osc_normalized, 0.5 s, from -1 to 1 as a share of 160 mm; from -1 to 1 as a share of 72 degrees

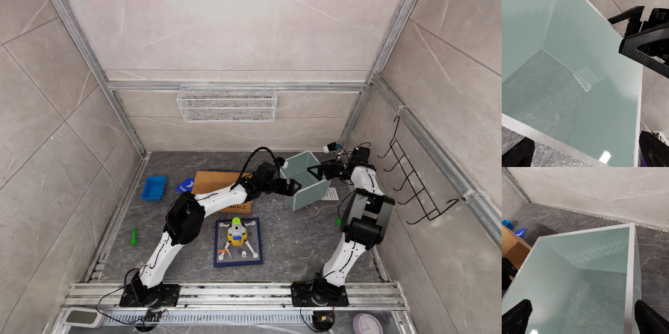R 468 -352 196, 59 66 -47, 57 -75 -33, 95. L 395 -230 162, 34 -82 -46, -59 -57 57, 95. Camera -131 -48 905, 65 -1 -76, 0 -100 1

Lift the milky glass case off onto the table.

[-0.013, -0.008, -0.064, 0.008, 0.042, -0.006, -1.00, 0.010, 0.008, -0.021, 0.007, 0.003, 0.006, -1.00]
